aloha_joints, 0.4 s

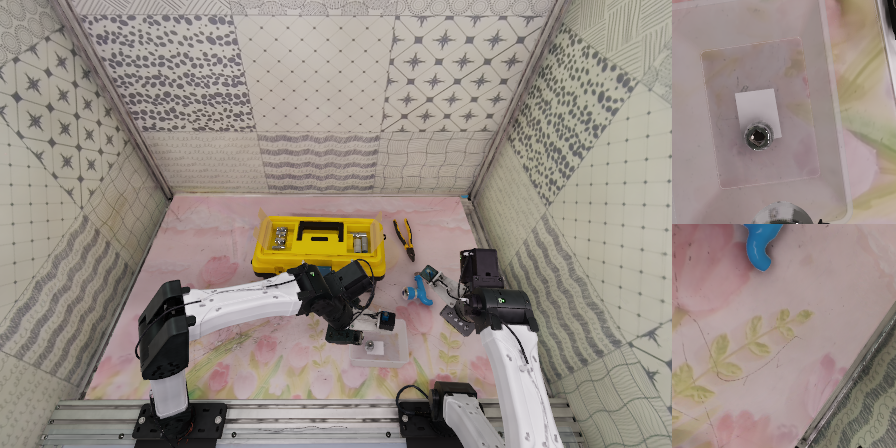R joints -2 50 58 -72 11 -50, 186 -344 196, 42 -20 -89, 60 -68 44, 54. L joints -65 107 89 -50 13 35, 151 -107 128, -7 -43 -90, -98 20 -2, 31. Camera -140 -52 873, 65 -1 -76, 0 -100 0
[-1.141, 1.870, 1.549, -0.869, 0.224, 0.603, 0.34, -0.041, 0.870, 1.010, -1.254, 0.190, -0.869, 0.58]

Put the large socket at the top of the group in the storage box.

[-1.167, 2.045, 1.713, -0.770, 0.264, 0.532, 0.00, -0.041, 0.870, 1.010, -1.254, 0.190, -0.869, 0.58]
